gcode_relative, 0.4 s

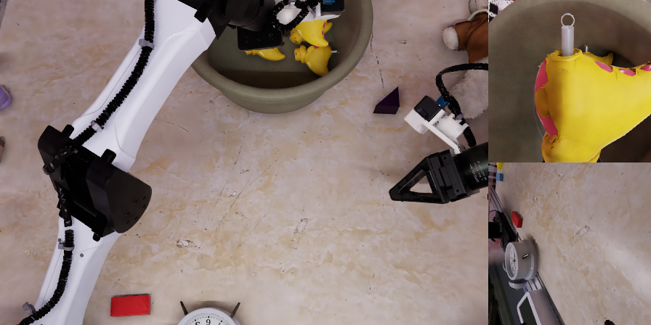R 251 -200 129, -13 81 -57, 34 -51 -79, 49. L 498 -22 206, 44 -39 -81, -89 -5 -46, 22. Camera -7 -1 850, 39 4 -92, 2 -100 -4

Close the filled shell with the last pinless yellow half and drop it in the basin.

T1 G91 G1 X0.0 Y0.0 Z0.0 A0.0 B0.0 C0.0 S50.4
T2 G91 G1 X36.9 Y13.1 Z-71.7 A6.9 B-3.7 C-9.5 S15.4
